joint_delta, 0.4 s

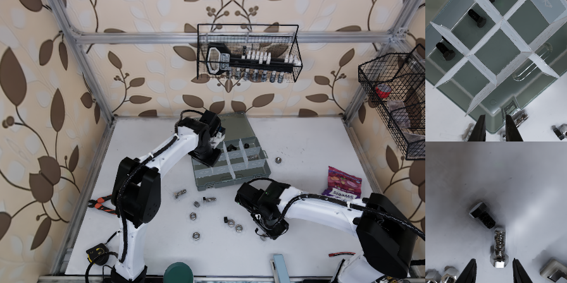R joints 53 94 59 -57 11 103, 184 -116 60, 13 -15 -98, -77 -64 0, 36. L joints -29 118 103 -61 2 3, 401 84 122, 20 -15 -97, -54 -84 1, 20. Camera -132 54 889, 63 2 -77, 1 -100 -1

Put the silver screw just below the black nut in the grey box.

R508511505488502545501 L465408276571562891499
